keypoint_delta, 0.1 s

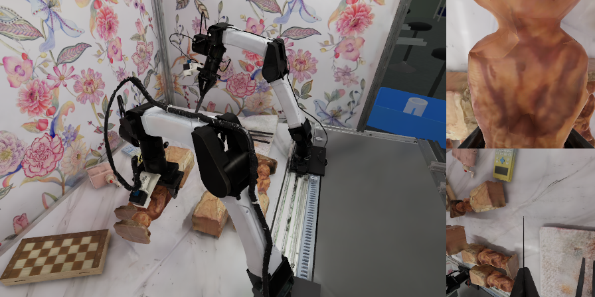R -89 441 977, -35 86 -37, 35 49 80, 2. L -182 535 523, 1 100 -1, -96 1 27, 77. Camera 675, -1 59 80, 100 1 0

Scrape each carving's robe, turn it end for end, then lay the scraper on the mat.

R500500500502502504498498496 L499505502540500487461500510
